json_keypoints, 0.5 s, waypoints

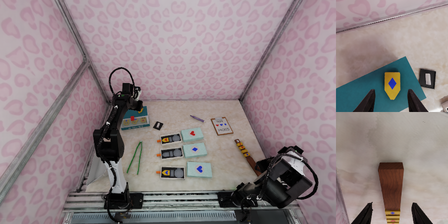R 153 -473 59, 20 5 -98, -26 97 0, 52. L 520 262 190, 55 -14 -82, -26 -97 0, 44. Camera -112 66 893, 64 0 -77, -1 -100 0
{"right": {"points": [128.8, -479.3, 176.4, 161.9, -507.8, 59.0, 143.5, -438.3, 58.9]}, "left": {"points": [453.7, 279.2, 288.4, 511.3, 230.8, 189.5, 527.8, 292.8, 189.6]}}

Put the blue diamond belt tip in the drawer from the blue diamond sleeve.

{"right": {"points": [129.0, -479.4, 176.7, 162.0, -507.7, 59.3, 143.7, -438.8, 59.2]}, "left": {"points": [459.9, 275.4, 265.5, 516.2, 225.3, 166.6, 534.2, 288.1, 166.7]}}
